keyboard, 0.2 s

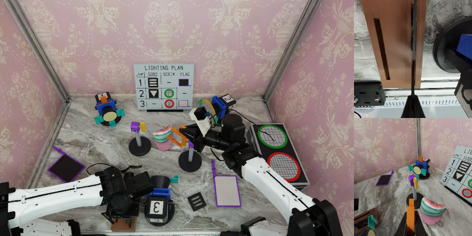R 28 607 441, -86 21 46, 48 10 87, 8. L -163 783 210, -1 100 -1, 100 1 -1, 2. Camera 879, 1 77 63, 100 -1 0

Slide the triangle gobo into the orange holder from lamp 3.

R> x8 L> x2
